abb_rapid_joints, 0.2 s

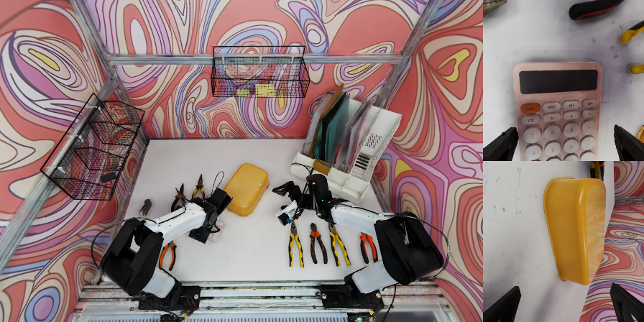R joints 20 89 39 7 -32 -107, 327 -90 89, 42 71 -56, 41 41 82, 89. L joints -33 86 46 -42 -22 -101, 249 214 36, 30 24 -92, 91 -37 20, 90. Camera -120 59 885, 63 0 -78, -1 -100 -1
T_ROB_R: MoveAbsJ [20.4,88.5,39.3,7.1,-32.1,-106.5], vmax, fine, tool0;
T_ROB_R: g_MoveTo 89.4;
T_ROB_L: MoveAbsJ [-33.3,86.3,46.0,-42.4,-22.2,-101.1], vmax, fine, tool0;
T_ROB_L: g_MoveTo 89.9;

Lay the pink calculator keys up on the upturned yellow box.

T_ROB_R: MoveAbsJ [20.2,87.6,40.5,11.2,-34.5,-109.1], vmax, fine, tool0;
T_ROB_R: g_MoveTo 90.7;
T_ROB_L: MoveAbsJ [-33.5,87.7,45.0,-42.3,-22.0,-101.4], vmax, fine, tool0;
T_ROB_L: g_MoveTo 90.8;
